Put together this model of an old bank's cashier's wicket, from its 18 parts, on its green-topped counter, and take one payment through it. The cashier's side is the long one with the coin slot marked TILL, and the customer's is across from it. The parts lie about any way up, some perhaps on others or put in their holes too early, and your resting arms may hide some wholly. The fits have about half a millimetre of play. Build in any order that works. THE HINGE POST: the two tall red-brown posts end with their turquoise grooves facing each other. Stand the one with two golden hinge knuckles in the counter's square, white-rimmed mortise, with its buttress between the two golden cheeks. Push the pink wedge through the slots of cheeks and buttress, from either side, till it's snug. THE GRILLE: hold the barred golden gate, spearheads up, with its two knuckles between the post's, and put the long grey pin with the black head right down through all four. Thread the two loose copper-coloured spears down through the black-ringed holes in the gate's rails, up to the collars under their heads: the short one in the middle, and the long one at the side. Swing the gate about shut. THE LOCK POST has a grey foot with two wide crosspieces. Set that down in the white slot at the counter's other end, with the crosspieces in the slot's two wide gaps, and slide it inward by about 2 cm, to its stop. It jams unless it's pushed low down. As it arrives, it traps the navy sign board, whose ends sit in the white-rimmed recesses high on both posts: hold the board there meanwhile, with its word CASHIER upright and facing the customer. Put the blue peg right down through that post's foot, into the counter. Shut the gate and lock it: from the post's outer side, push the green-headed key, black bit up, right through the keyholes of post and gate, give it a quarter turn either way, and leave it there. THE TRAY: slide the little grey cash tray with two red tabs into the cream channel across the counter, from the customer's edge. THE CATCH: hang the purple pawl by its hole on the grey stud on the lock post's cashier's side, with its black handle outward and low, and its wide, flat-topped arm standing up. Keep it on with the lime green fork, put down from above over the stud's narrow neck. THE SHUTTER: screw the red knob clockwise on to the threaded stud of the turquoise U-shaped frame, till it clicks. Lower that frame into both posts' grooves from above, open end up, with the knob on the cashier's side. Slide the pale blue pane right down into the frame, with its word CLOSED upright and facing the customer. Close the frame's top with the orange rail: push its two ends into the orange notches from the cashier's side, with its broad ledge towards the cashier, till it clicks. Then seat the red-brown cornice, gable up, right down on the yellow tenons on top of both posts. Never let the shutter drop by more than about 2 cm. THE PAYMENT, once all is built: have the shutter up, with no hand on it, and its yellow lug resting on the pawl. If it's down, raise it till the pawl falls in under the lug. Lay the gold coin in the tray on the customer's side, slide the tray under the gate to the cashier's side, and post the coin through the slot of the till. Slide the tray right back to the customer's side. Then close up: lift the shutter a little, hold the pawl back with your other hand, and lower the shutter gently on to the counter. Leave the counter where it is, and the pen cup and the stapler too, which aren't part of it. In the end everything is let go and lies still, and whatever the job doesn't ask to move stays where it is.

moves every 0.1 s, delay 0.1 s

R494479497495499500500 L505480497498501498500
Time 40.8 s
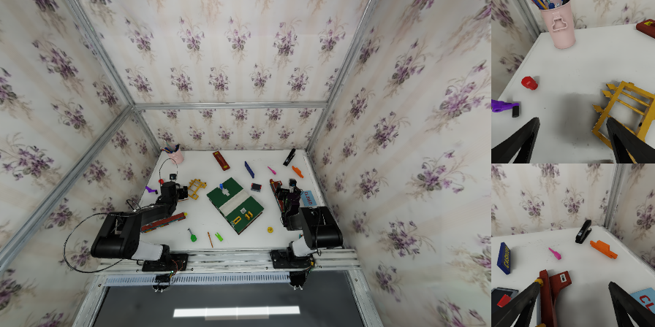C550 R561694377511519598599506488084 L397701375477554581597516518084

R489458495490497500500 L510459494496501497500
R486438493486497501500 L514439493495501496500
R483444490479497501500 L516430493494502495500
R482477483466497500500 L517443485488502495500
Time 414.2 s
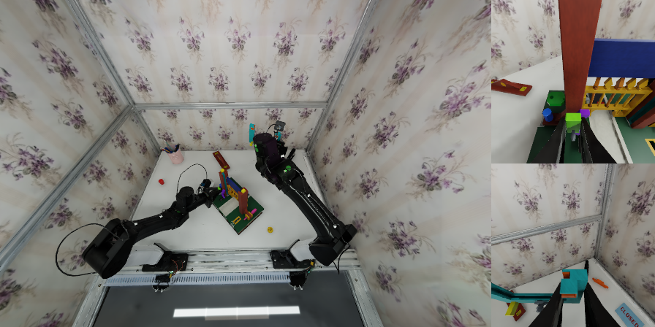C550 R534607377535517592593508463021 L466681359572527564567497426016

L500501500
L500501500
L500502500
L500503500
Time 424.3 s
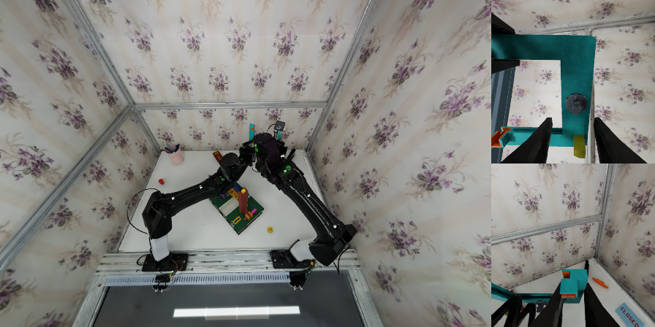C550 R534607377535517592593508464021 L513620387553483583502598519051

L505503504
L504503501
L503504500
L502504500
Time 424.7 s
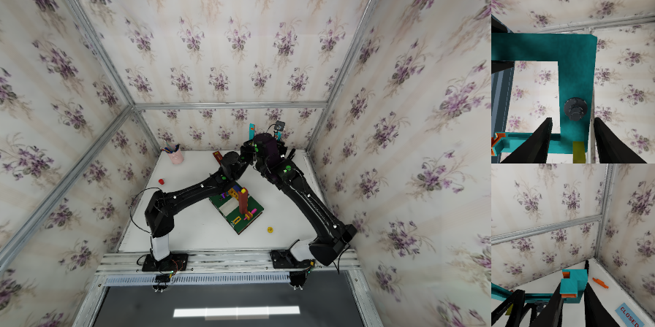C550 R534607377535517592593508464021 L514620388553484583502598518051

L502503500499502501460
L502503499499502501460
L502502499500502500467
L502502499500501500468
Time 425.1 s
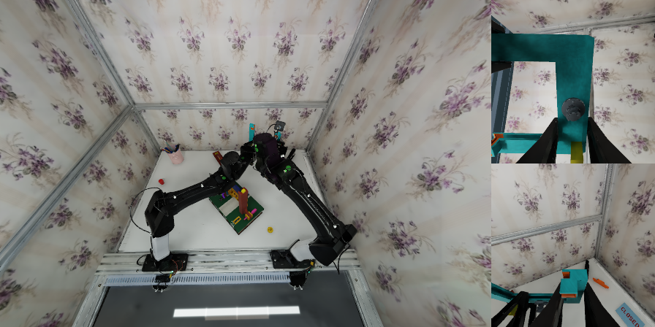C550 R534607377535517592593508463021 L514621389554484583501598518033

L502502499500501500468
L502502499
L502502499
L502501499
L502501499
L502501499
L501501499
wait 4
R499500500500499500514
R499500500500499500514
R499500500500499500512
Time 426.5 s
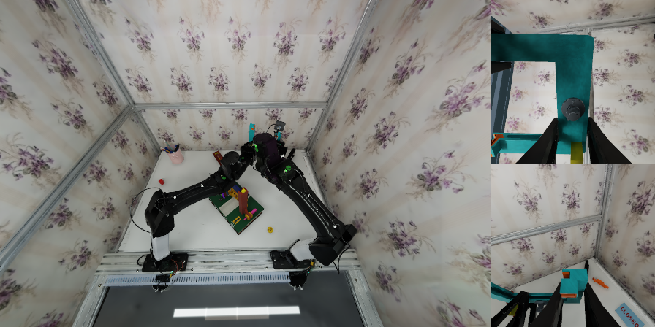C550 R534607377535517592593508463027 L515621388555484582502598518033

L498501501
L497501502
L497501502
L497501502
L497501501
R497497488 L498500501
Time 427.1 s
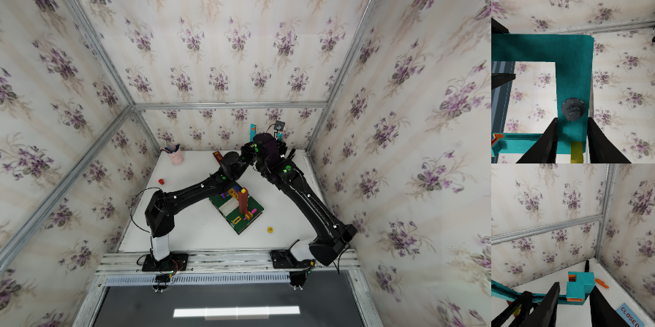C550 R533607377534517592593508464033 L515621388556484581502598518033

R494496478501501501500 L498499501
R493494468 L499497501
R494492463500502501500 L500498500
R513491464497500500500
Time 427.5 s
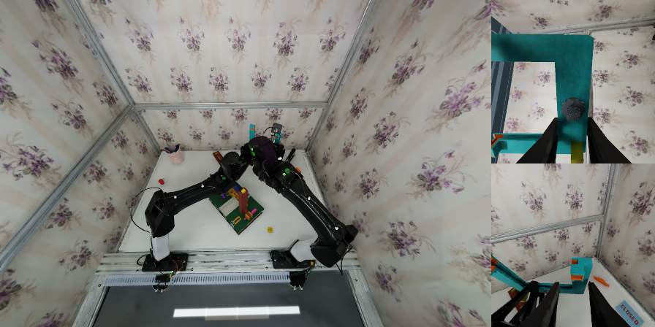C550 R529606372532517593594508466034 L515621388555484582502598518033

R533490467495500498500
R546490468493498497500
R547495466490495496540 L491502489498501501490
R540503467487492494540 L482506477495501502490
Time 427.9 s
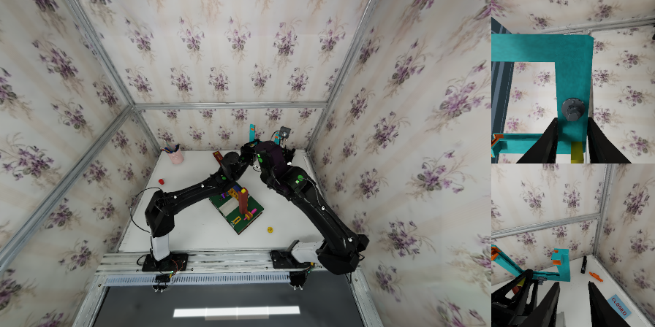C550 R537603363531520593594506468043 L515622388555484582501598518033

R532511469485490492531 L474507468493501503490
R524520473483490491511 L464491464495505500490
R519525475481490490506 L460478463497509496490
R514526479482490491500 L463479467497511496490
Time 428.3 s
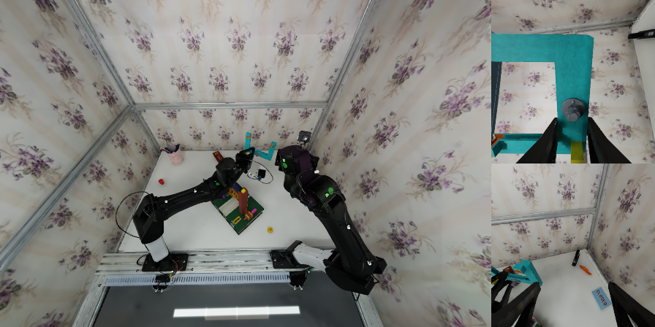C550 R549604354526529592596499474083 L507629381556495582495599510033

R511529483480491490500 L465481471498515496490
R509531485479491491500 L465485474498518496490
R506529488482492492500 L471489477498518497490
R505532491480493492500 L473493473498519496490
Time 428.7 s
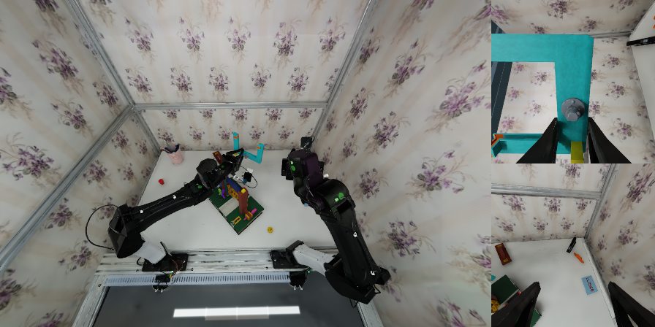C550 R553613349522544587597486483083 L494624374566494575499600509033

R505535494478493492500 L474497467498521496490
R506542499474494491500 L476508467497520498490
R506545502473495492500 L479510468498518498490
R504549509471495493500 L487511471498516498490
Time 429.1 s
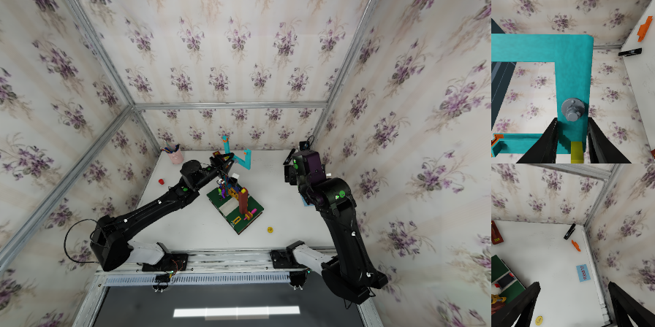C550 R557622349522558578597477490083 L485627368576495565501600506033

R505550511471496494500 L491513474497514498490
R509548513472496496500 L493512478497511498490
R511546514473497497500 L493511479497510498490
R509533508479497499500 L494505482499508498490
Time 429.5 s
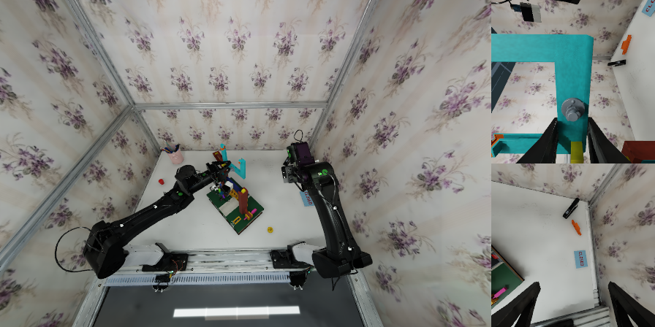C550 R559635355525575561595470498083 L483635363581499558500600501033

R509532509481497500500 L494504484499506498490
R512531510481498502500 L494505486499505497490
R514529511483500502500 L494505487499505498490
R515531513483500503500 L494506490500504497490
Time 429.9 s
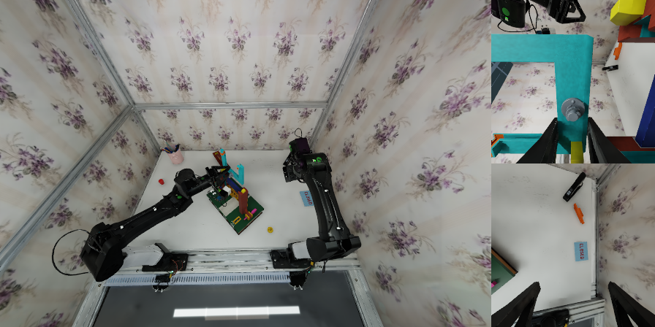C550 R563646360525585545595470503083 L482640361584502555499600498033

R516530513484499503500 L495505491501503497490
R516525511486499504500 L497505492501503497490
R518526512486499504500 L497500493501502497490
R518528513486499505500 L498495494501502497490
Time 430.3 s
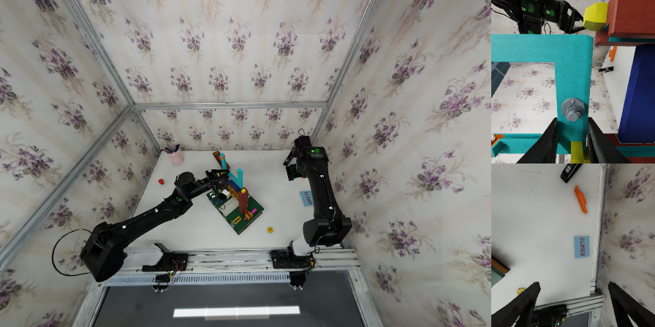C550 R570658366523593529596474507083 L481644359585502553500600498033

R518527512487500505500 L498495495501502497490
R519529511487500506500 L498496495
R519529510488499506500 L498497495
R518527509489499506500 L498498496
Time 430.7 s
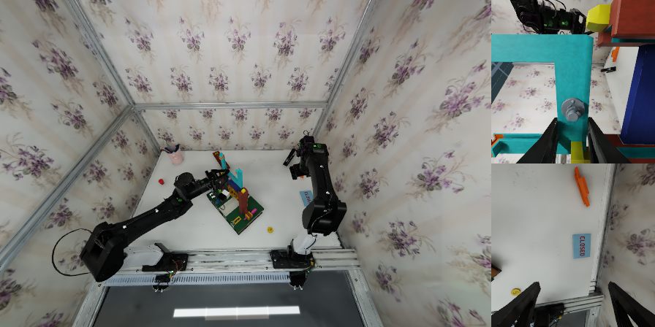C550 R577666370520596518597478508083 L481643359585500553501600499033

R518530509489499507500 L498497496
R519532509489499507500 L498496497
R518531508489499507500 L498496497
R518533507489499508500 L499496498
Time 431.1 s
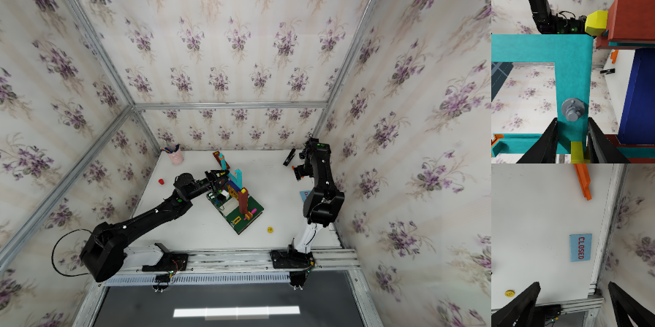C550 R584677373515599508598485509083 L481644358585500552502600498033

R518534505489499508500 L499498499
R516532503489499508500
R515533501489499508500
R512532500489498508500
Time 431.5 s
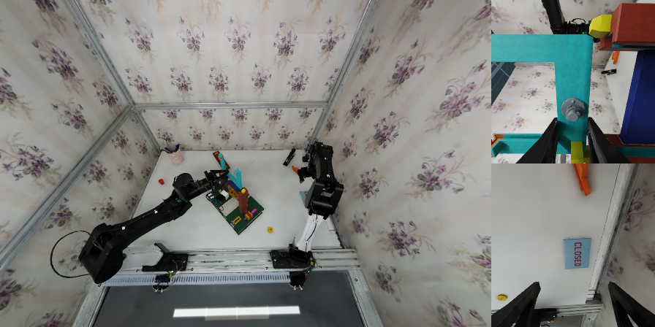C550 R592689377508600498599492509083 L481643358586499552502600499033

R507523497491498507500
R504519496493499506500
R502515495493499505500
R503516496493499505500
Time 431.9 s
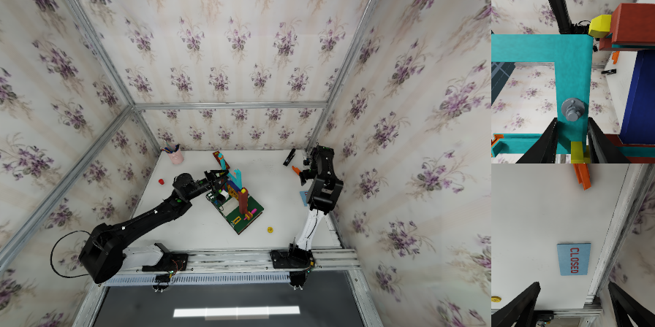C550 R595696378505600494599496510083 L481643358586499552502600499033

R504519496492499506500
R502515494493500505500
R500513493494500504500
R497510492495500504500
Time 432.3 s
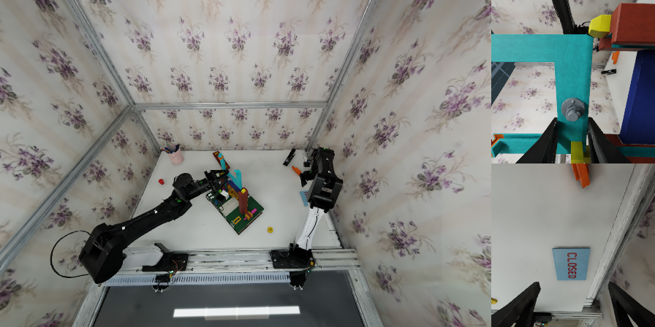C550 R597700378503600491599498510083 L481643358586499552502600499033

R496512492495500504500
R495515490495500504500
R494516489494500504500
R495515489494500503500
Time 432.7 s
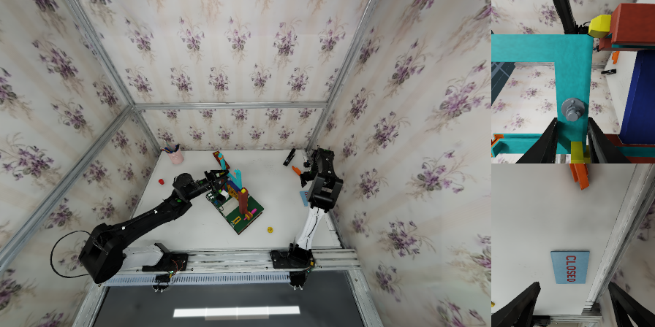C550 R597702378502600491599499511083 L481643358586499552502600499033

R496511491495500503500
R496509490495500503500
R496506490495500503500
R496505490495500503500
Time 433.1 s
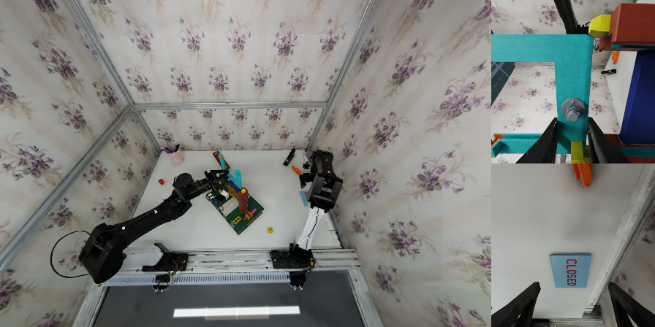C550 R597705378502600491599499511083 L481643358586499552502600499033

R496504490495500503500
R495503489494500503500
R495503489494500503500
R496503490495500503500
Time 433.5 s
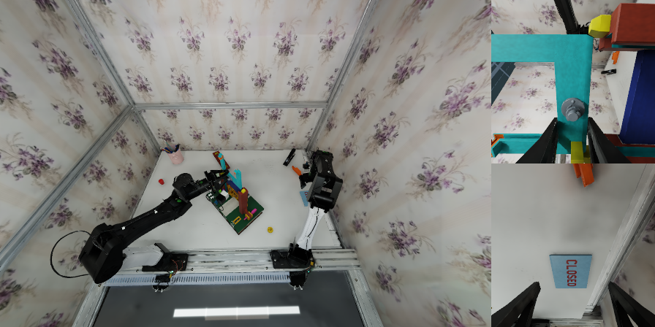C550 R597705378502599490599500511083 L481643358586499552502600499033

R497503493496500502500
R498503496497500502500
R499503498
hold
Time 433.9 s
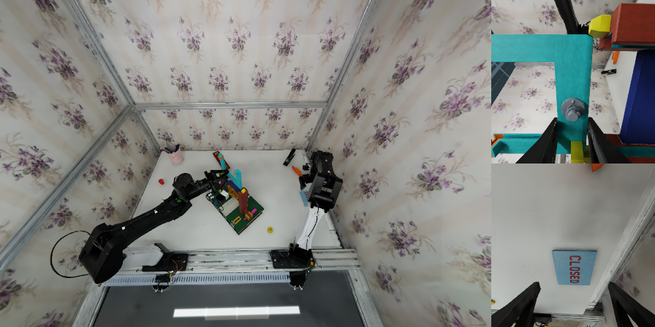C550 R596706376499599486599502511083 L481643358586499552502600499033

R501499502
R501497502
R501497503
R501497503
R501497502
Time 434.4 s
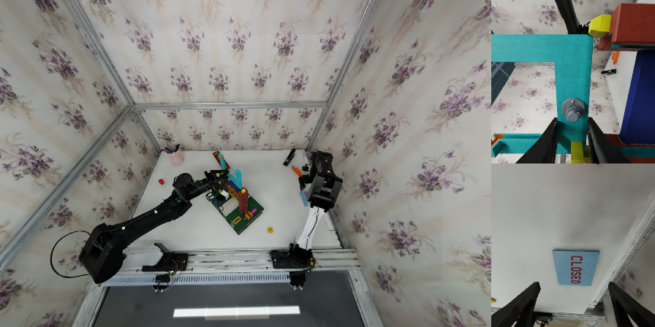C550 R596706375499599485599503511083 L481643358586499552502600499033

R501498502
R501499501
R501499501
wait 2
L500502499501499501490
L500504497
L500505496502498502490
L500505496502497502490
